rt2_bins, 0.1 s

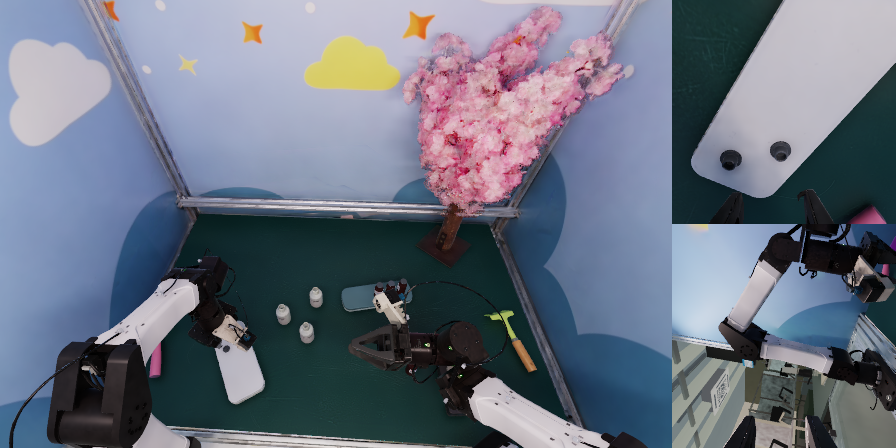R 172 -41 278, 0 99 11, 13 11 -99, 31. L 271 286 87, -4 0 -100, -90 43 4, 39. Camera -56 -1 860, 68 0 -73, -1 -100 0

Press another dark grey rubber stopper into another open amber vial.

0 128 128 128 128 128 128 167 128 128 125 128 128 128 145
